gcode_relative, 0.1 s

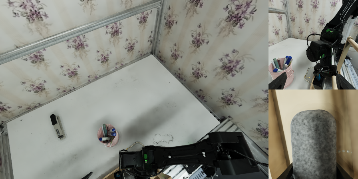R 117 14 27, -18 34 -92, 96 -16 -24, 65. L 165 143 225, 23 -97 -1, -97 -23 5, 92. Camera 151 1 757, 44 -28 -86, -54 -84 0

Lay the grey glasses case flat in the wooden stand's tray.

T1 G91 G1 X1.5 Y0.4 Z3.1 A-0.1 B-0.5 C-0.1 S54.3
T2 G91 G1 X0.0 Y0.0 Z0.0 A0.0 B0.0 C0.0 S93.3
